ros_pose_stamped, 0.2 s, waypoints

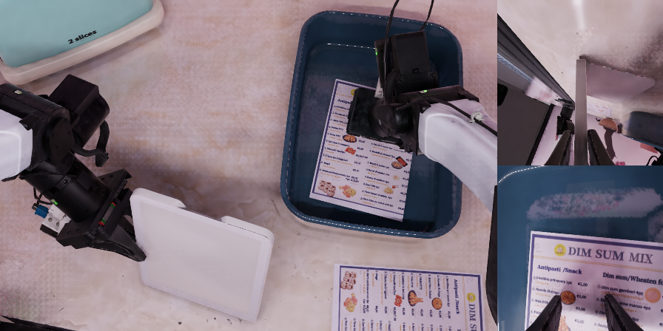R 433 -144 22, 41 15 -90, 1 -99 -15, 39. L 159 140 94, -32 -64 -70, 94 -15 -29, 14. Camera 8 -28 808, 37 7 -93, 18 -98 0
right_pose: {position: {x: 0.4333, y: -0.1436, z: 0.0218}, orientation: {x: -0.975, y: 0.010, z: -0.210, w: 0.077}}
right_gripper: {position: 0.0387}
left_pose: {position: {x: 0.1592, y: 0.1401, z: 0.0939}, orientation: {x: 0.665, y: 0.638, z: -0.366, w: 0.132}}
left_gripper: {position: 0.0141}

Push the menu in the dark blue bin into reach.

right_pose: {position: {x: 0.4105, y: -0.1020, z: 0.0018}, orientation: {x: -0.978, y: 0.012, z: -0.163, w: 0.131}}
right_gripper: {position: 0.0380}
left_pose: {position: {x: 0.1585, y: 0.1425, z: 0.0920}, orientation: {x: 0.671, y: 0.638, z: -0.358, w: 0.122}}
left_gripper: {position: 0.0000}
